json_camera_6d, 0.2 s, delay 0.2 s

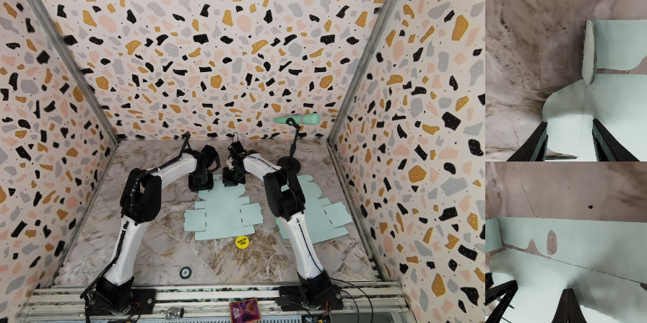R -75 104 1027, -47 51 72, 88 20 44, 0. L -179 129 1002, -5 58 81, 99 -10 13, 42. Camera 858, 1 -66 -75
{"right": {"position": [-0.075, 0.104, 1.027], "rotation": [-0.077, -0.839, 0.539, 0.877, 0.200, 0.437], "gripper": 0.000}, "left": {"position": [-0.179, 0.129, 1.002], "rotation": [-0.157, -0.806, 0.571, 0.986, -0.099, 0.131], "gripper": 0.042}}

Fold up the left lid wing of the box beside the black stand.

{"right": {"position": [-0.069, 0.113, 1.034], "rotation": [-0.073, -0.838, 0.541, 0.894, 0.186, 0.408], "gripper": 0.000}, "left": {"position": [-0.170, 0.118, 0.991], "rotation": [-0.132, -0.837, 0.531, 0.990, -0.086, 0.111], "gripper": 0.034}}
